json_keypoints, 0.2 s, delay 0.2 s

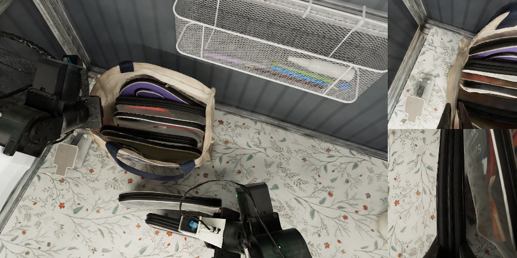R 345 -15 152, -9 54 -84, 99 10 -4, 17. L 518 336 247, 53 21 -82, 35 -94 -1, 8. Camera 322 24 779, 39 10 -92, 31 -95 3
{"right": {"points": [355.9, -79.4, 252.9, 326.8, -16.8, 153.0, 363.8, -13.0, 151.5]}, "left": {"points": [454.7, 310.4, 345.6, 523.4, 322.6, 246.9, 513.6, 348.7, 247.3]}}

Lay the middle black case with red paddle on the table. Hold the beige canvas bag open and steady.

{"right": {"points": [337.4, -141.1, 307.0, 324.1, -69.1, 211.4, 344.1, -70.0, 210.1]}, "left": {"points": [454.7, 310.3, 345.5, 522.0, 326.3, 247.0, 514.9, 345.0, 247.2]}}
